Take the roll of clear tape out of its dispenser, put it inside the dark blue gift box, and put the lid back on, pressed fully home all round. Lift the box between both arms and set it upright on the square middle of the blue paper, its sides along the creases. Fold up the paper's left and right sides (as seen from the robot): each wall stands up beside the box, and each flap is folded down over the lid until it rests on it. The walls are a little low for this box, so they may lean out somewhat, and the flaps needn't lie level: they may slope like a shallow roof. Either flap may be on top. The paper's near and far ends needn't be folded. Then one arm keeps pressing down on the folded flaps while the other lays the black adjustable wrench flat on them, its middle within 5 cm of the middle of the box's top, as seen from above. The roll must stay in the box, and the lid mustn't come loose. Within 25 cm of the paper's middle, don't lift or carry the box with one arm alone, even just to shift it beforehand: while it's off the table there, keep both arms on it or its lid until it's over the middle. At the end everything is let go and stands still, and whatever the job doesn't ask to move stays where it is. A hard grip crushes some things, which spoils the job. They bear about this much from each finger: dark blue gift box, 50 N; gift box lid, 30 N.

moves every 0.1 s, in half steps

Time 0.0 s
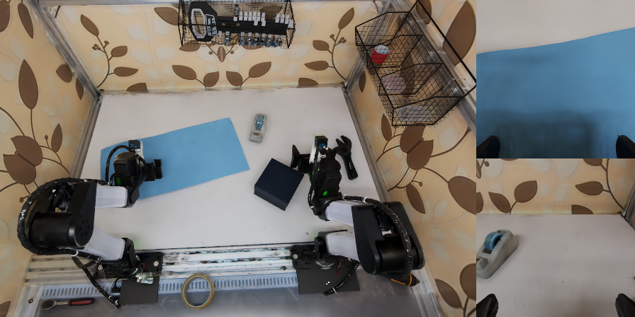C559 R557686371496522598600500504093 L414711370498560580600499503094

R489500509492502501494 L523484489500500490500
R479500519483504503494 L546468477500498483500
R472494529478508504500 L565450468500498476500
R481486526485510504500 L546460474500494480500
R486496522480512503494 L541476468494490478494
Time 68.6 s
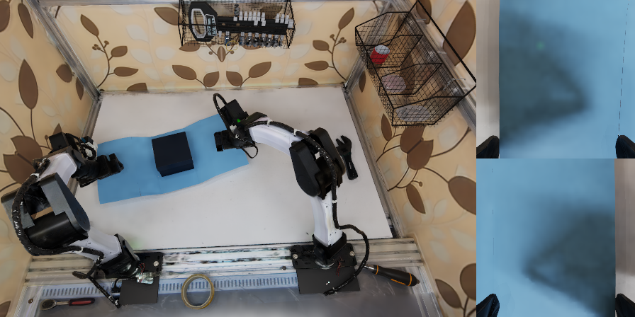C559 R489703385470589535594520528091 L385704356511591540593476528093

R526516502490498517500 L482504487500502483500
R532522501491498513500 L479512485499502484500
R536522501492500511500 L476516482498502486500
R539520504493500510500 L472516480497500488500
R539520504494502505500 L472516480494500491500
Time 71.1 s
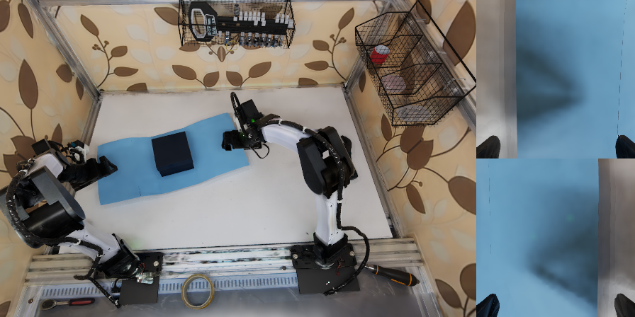C559 R494705385459586529590534528091 L382705354524588542589463526093

hold
R496508505497500508500 L504510495503498490500
R496520509495498516500 L503522492505496484500
R488528506495498521500 L511530495506498477500
R480536498492496524500 L526536499506500475500
R464532489491496523500 L537524507508504476500
R455526487489496522500 L542510510508504479500
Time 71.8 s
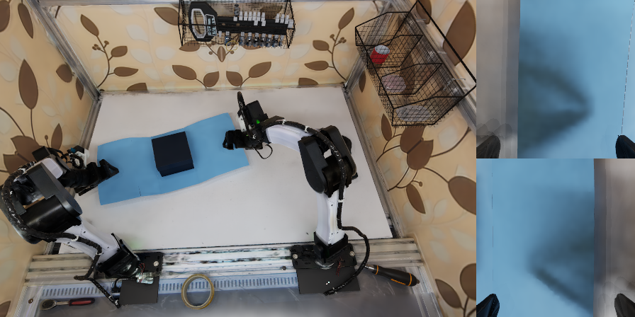C559 R494706386451582528586542527091 L383709353530584544585455528093

R451522486490498517500 L544500514507502480500
R448524482489498515500 L547496514506502482500
R450502481489498515500 L549474511504502481500
R457478484488498516500 L543450509504502481500
R456448486487500525500 L543420509507500473500
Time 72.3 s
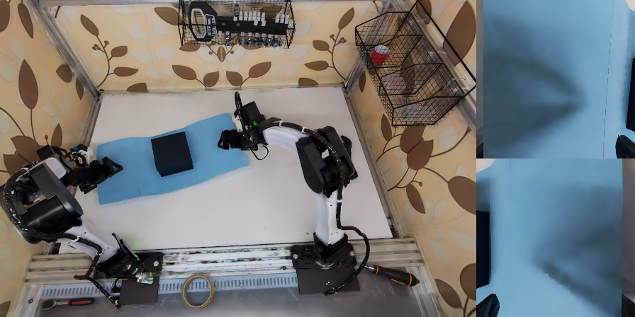C559 R489705385446580527584548526091 L387707355535581547582449527093

R446416483485498534500 L553392511510502465500
R430382477483496544500 L569372513514504453500
R420358474482494552500 L581364511513504448500
R416366469483494547500 L575390505510504453500
R421388465483494540500 L566420501505504462500
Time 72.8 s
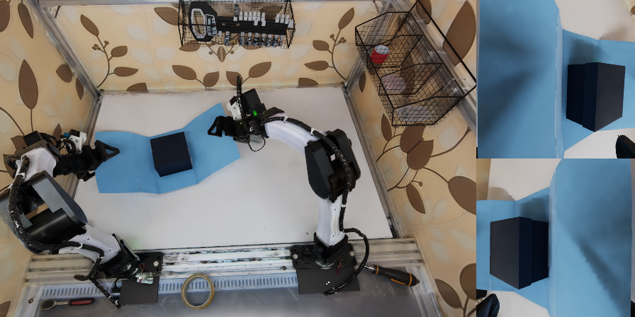C559 R480685383430567523571567522091 L394687359549569553571433522093

R429416466483496530500 L554446497501504471500
R426430466486496519500 L547454500502502477500
R420434467489498515500 L542450503504502481500
R421436470493498510500 L538448505506502485500
R418454470494498505500 L537448507505502486500
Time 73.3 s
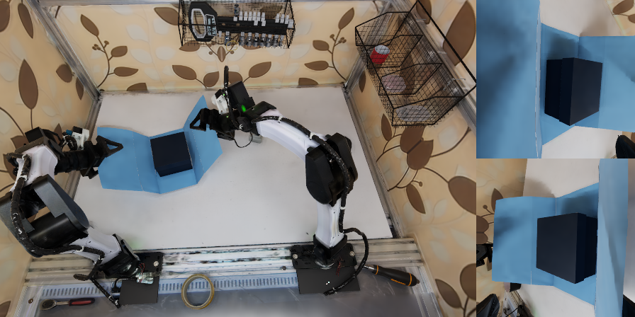C559 R466670377422560519563575522091 L399681360555565553565427522093

R417472475493502503500 L537450507505502486500
R420490481491504499500 L538454505504502488500
R415516481490504497500 L538456505504504488500
R412530481489504495500 L538456505505504489500
R408534478491504496500 L537456507504502491500
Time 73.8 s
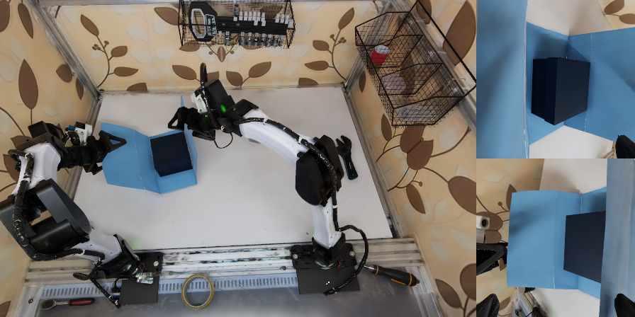C559 R451664372421559518562575522091 L404677361556563553562425522093

R429530486492504497500 L531462505504502491500
R434542489494506498495 L536460509505502494500
R434554492496506499495 L541458512505502494500
R438574497496506499492 L548454515506502495500
R444584496499504502492 L547452517507502497500
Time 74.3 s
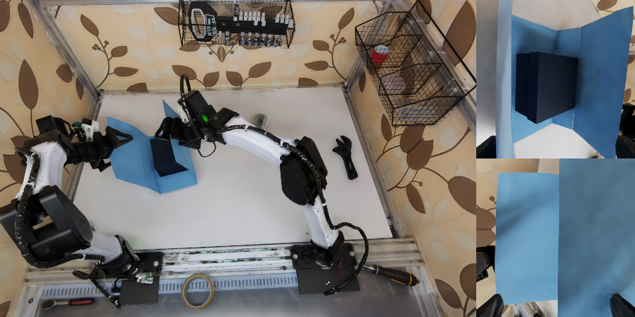C559 R441670368423562517564574520084 L410674362559562552561424522093

R469588505499504504492 L543458519507500497500
R489590512499504504492 L540462519506500499500
R492574514499502504492 L527470517
R494558515501502506492 L525472516506498502500
R498550520503502507492 L523472516506498502500
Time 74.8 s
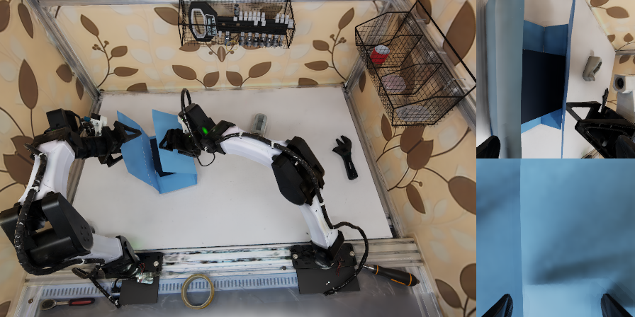C559 R440682367423562517564574519067 L418670364560561552559423522093

R503556517502502504492 L524472515508498503500
R502550514500500503492 L518474513508498503500
R501546508499498502492 L509476511508498503500
R503548507499498502492 L504480508506500502500
R504550505500498500492 L503482507506500502500
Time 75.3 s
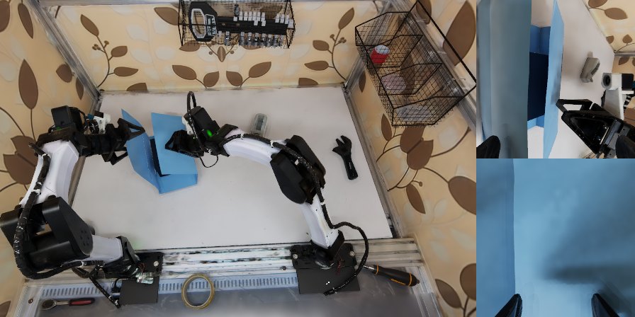C559 R442686369422560519563575519052 L420669365559561552559423523093

R505550504498498499492 L504482505508500503500
R506552502500498497492 L504482505508502503500
R506550502498498496492 L504482505508502503500
R504550501498498496492 L504484505506502502500
R503550500496498495492 L504486505506502502500
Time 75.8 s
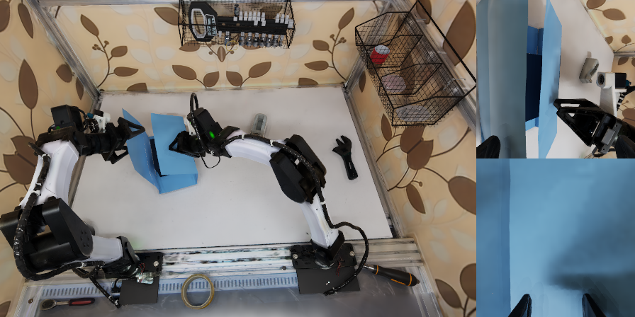C559 R443688370421559519562576520038 L420668365559561553560423522093

R503546500498500496492 L502490504
R501544498498500496492 L500496503
R498542499498498496492
R498540499498498496492
R497538498498498496492
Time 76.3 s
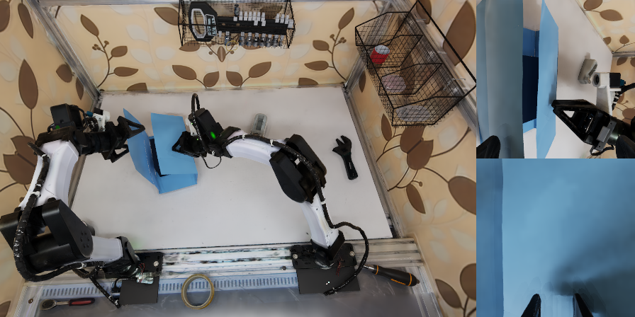C559 R444689370422559519562576520022 L421667366559560554560423520093

R497536498497500498492
R498534499497500498492
R500530497495500496492
R501528496495500494494
R504524495495500494495
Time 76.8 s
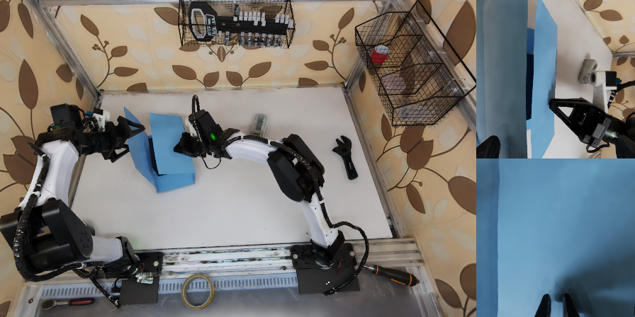C559 R443691371421558520561576521006 L421667366559560554560423520093

R505520494495500494495
R503518492496500495500
R503514492496500495500
R503514492496500495500
R503512492495500496500
R503512492495498496500
R503512492495498496500
R503512492
R503512492
R503512492
R504512495
R502510494
R502510494
R504510495
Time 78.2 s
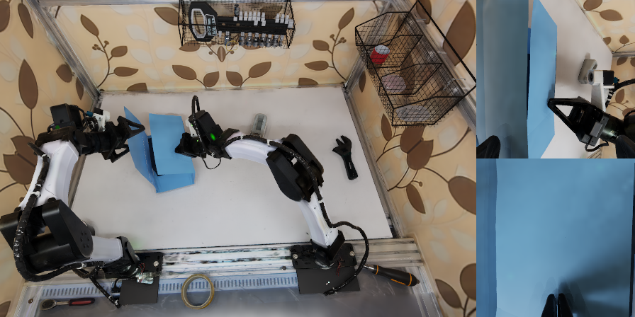C559 R443692371421559519562576520000 L421667366559560554561423520093

R504510495
R504510495
R502510494
R504510495
R504508495
R504508495
R505502494 L529502508
R505496494 L556502518
R505490496496500499500 L578504525
R504488495 L555506520498494499500
R517472500498500503500 L547524514497488498495
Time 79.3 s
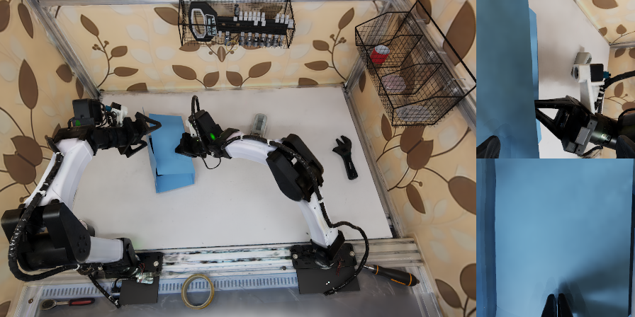C559 R443692371422559519562576520000 L433666369562560551562423516092

R531458505496500505500 L550536509496486499495
R535454506496500505500 L545538503497488500492
R558444512 L537538500500490500492
R571430522503500507500 L519538501504488501492
R573418528507500510500 L513540499504488501492
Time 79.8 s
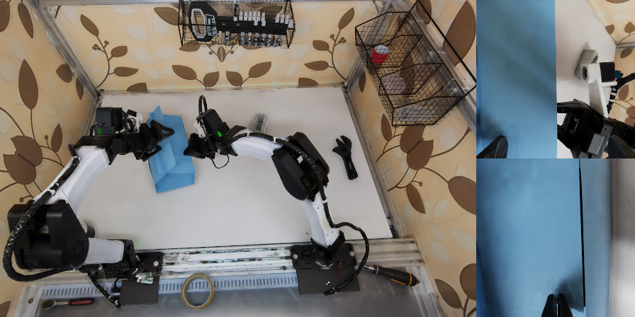C559 R453696371426566513567573512000 L442675369560562551562424520079

R575408522519502511507 L509542494503492500492
R571394512533502516507 L501538491506492499492
R569378508542504520507 L498540489506492499492
R535368523546502526500 L497528490504494501492
R531370535551506525505 L496532485500494500492
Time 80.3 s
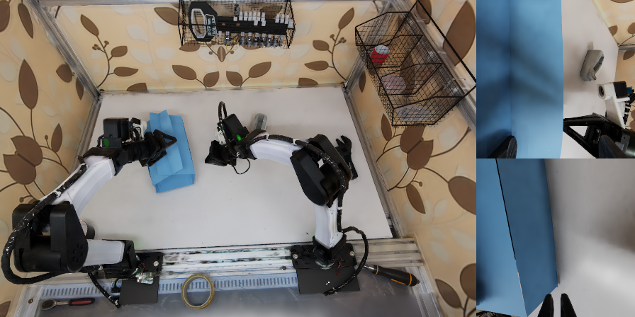C559 R470699364432572511573568509005 L443682368560560553561423518064

R541378542554508524505 L492540480497496500492
R563388536555510520500 L492550474497496500492
R540380544552508523500 L492546474494496501492
R538380550555508523505 L489552475493496500492
R542384548556508521505 L486558475490496500492
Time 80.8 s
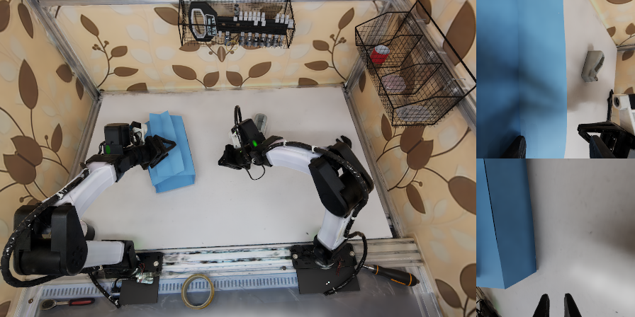C559 R483699361435573519576564512011 L443684367560557556561422515049

R562394537557510517500 L482564474489498502492
R540390547553508519500 L486560472487498501492
R541392549556508518500 L486562472484498501492
R545398550554508517500 L487564473483496503492
R567406541555510513500 L487566473482496502492
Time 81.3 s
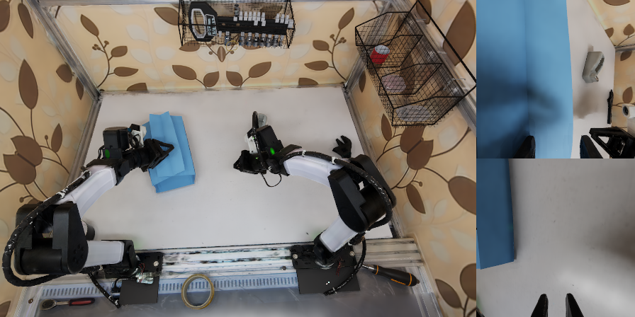C559 R497699358439574527579560514012 L442687367560555557560421513033

R542400548553508516500 L487562473483496503492
R542400548554506514509 L490560473483498503492
R551406549555506510509 L490558473483498503492
R569414545554510507500 L492558474483498503492
R546410548552508510500 L494554474483498503492
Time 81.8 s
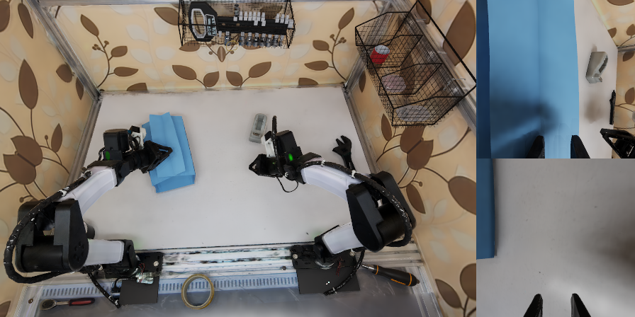C559 R511699357443574536582556516020 L441689367560556557560421514018

R548414547550506506500 L494552474483498503492
R556420545551506505500 L494548474483498503493
R576424542552508500500 L493546475484498501495
R552424540548506502500 L495544476484498501495
R550424541549502501509 L496544475484498501495
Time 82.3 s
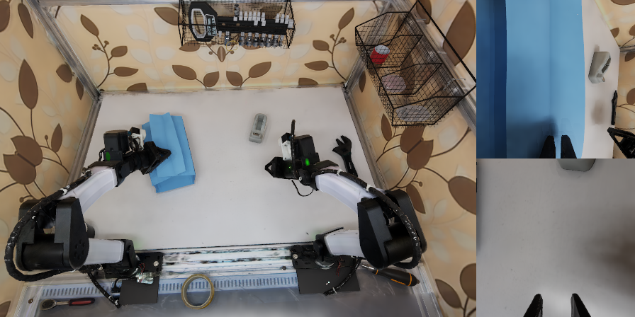C559 R524700357449574544585550516022 L440691366559557557560422515002

R557430541548502498509 L498538476486498502500
R578436539548506495500 L498534479486498502500
R554430541546502498500 L498532479486498502500
R552430540547500497500 L497530480486498502500
R558434542548500495500 L498526482486498502500
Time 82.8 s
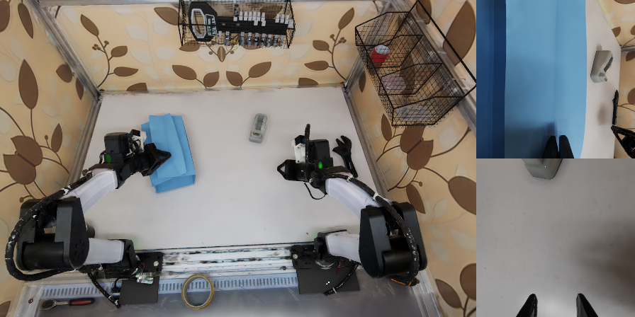C559 R538702357455574550589543515029 L440692365560557557560422515000

R577438541547502492500 L499522484487498501500
R583440543547502490508 L498520486489498502500
R582440544549500486508 L498518489490498500500
R577440543548500485500 L498516489492498501500
R580442546547498482500 L498514489492498501500
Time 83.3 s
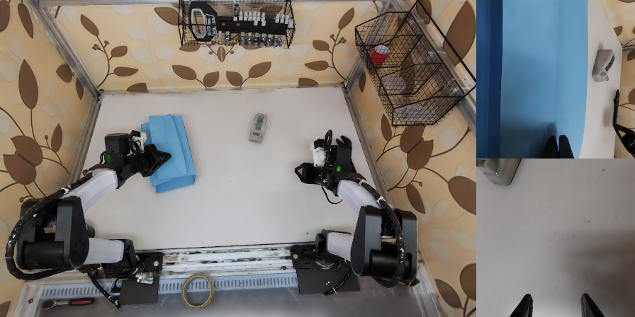C559 R554705357464574557592537511036 L440693365560557556560422516000

R584442551548498481500 L497512490492498501500
R582444550547498480500 L499512492492498501500
R585446554546498477508 L499510492492498501500
R591444558547498472508 L499510492494498501500
R587442561547500472500 L499510492494498501500
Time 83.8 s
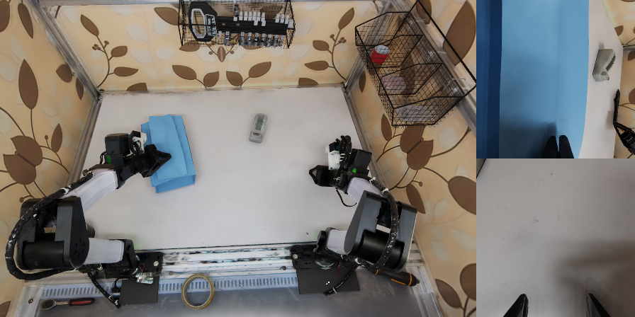C559 R569709357471575560595530508044 L440693365560558556560422516000

R594438565547500470500 L497510493494498501500
R600432573549500466500 L497508493494498501500
R599430574548500468500 L499508494494498501500
R605426581547500465507 L499508494494498501500
R605424581549500464507 L499508494
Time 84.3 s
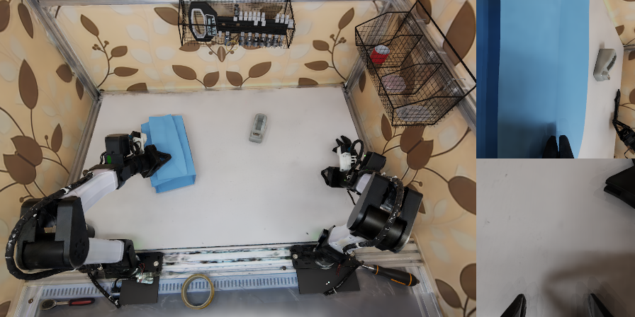C559 R582713359478575562597523506049 L440693364560558556560422517000

R604426578546500464500 L499506494
R583422570543500467500 L498506496
R575420567542500469500 L498506496
R572420564542500469500 L498506496
R577422563539502469500 L498506496
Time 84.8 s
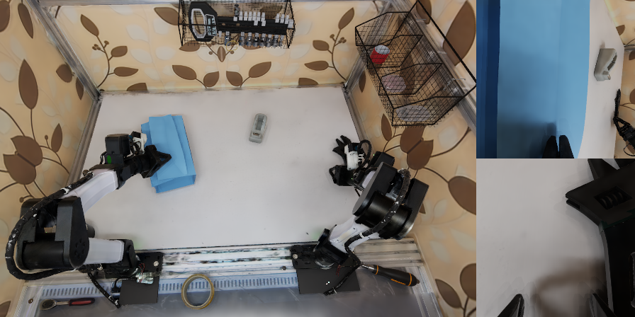C559 R591715362484574565598516506050 L440694364559558556560422517000

R575422564539502469500 L498506496
R570422560538502471500 L498506496
R568424556537502470500 L498506496
R569424555536502471500 L498506496
R570424553536504471500 L498506496
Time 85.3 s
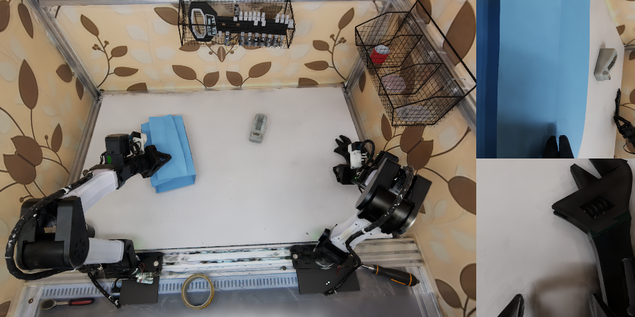C559 R595715364486573567599513507050 L440694364559558555560422517000

R570426553534504473500 L498506496
R562426550533504472500 L498504496
R558426549532504473500 L498504496
R553426546530504475500 L498504496
R553426546530504475500 L498504496
R553426546530504475500 L498504496
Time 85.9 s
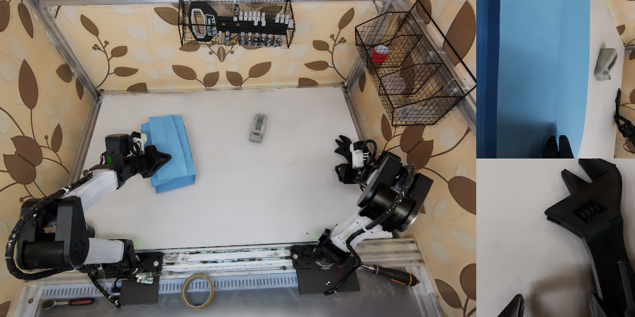C559 R597715365487572568599512507050 L440694364559558555560422517000

R553426546530504475500 L498504496
R548428542529504477500 L498504496
R539438535525502479500 L498504496
R527450527522500484500 L498504496
R516468519514500488500 L498504496
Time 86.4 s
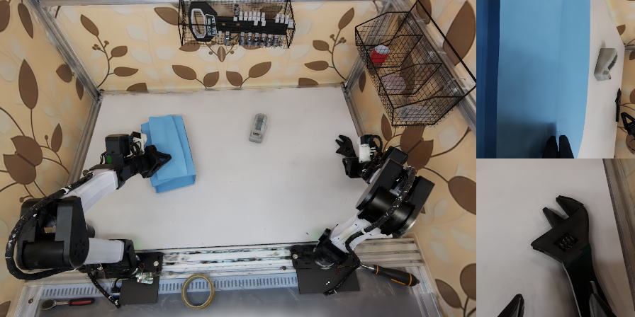C559 R603707370494565576600502506050 L440694364559558555560422517000

R506486509506500495500 L500504497
R499496504 L500504497
L498504496
L498504496
L500504497
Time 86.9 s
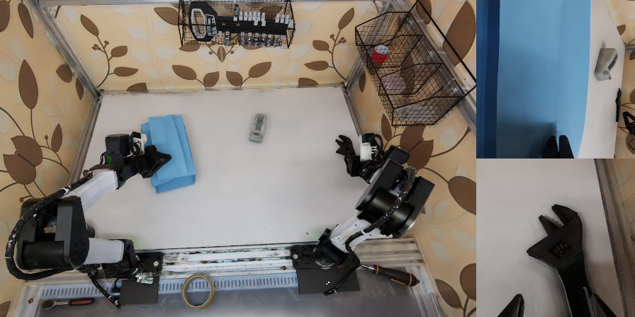C559 R604706371496564577600500506050 L440694364559558555560422517000

L500504497
R509504504499496502510 L498504499
R519504508499490502510 L498504499
R525506513499486502510 L498504499
R520518510496482505506 L500504497
R500542510496484509500 L498504499
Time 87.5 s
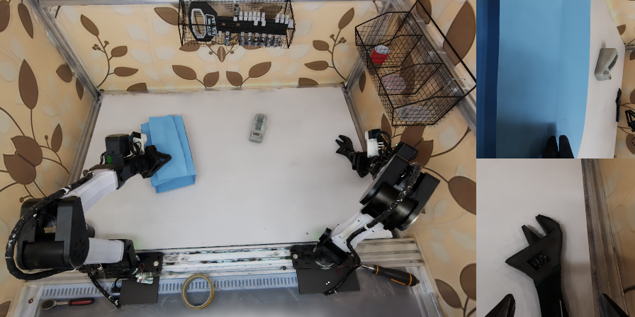C559 R610704374496562578600495509065 L440694364559559555560422518000

R484558515495486511500 L498504499
R475562514495490511500 L498504499
R480550518500492507500 L498504499
R483532517502492504500 L498504499
R486528512502494504500 L498504499
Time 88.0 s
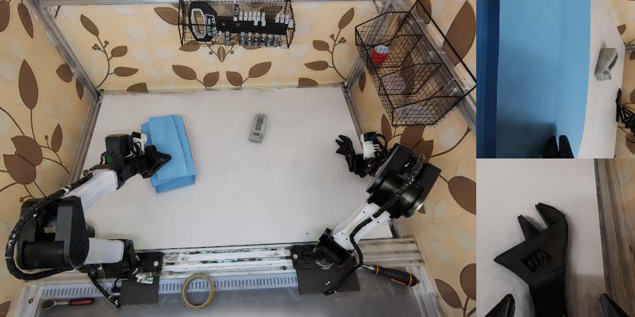C559 R610712376492564577599498512065 L440694364559559555560422518000

R487522508501496506500 L498504499
R485520504500496507500 L498504499
R484518501497496508500 L498504499
R483518500497496508500 L498504499
R483520500497496508500
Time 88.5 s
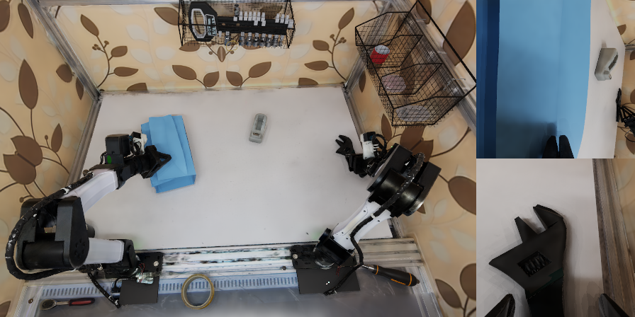C559 R610712377493563577599497512065 L440694364559559555560422518000

R483518500497496508492
R484516498497496508492
R488508499498498506484
R491504499499498504484
R494504498499498504484
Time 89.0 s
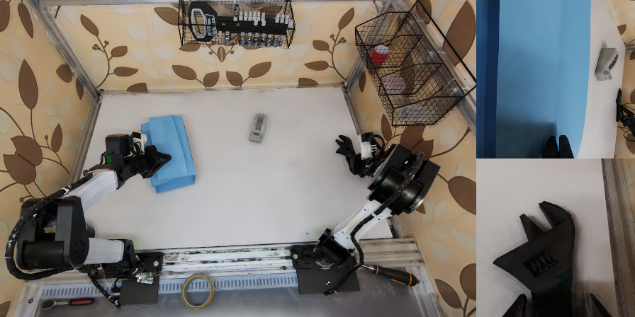C559 R608714377490563577599499514042 L440694364559559555560422518000

R495504496499500504484
R498504496499500502484
R501504496499502502484
R502506494497502500484
R502506494497502500484
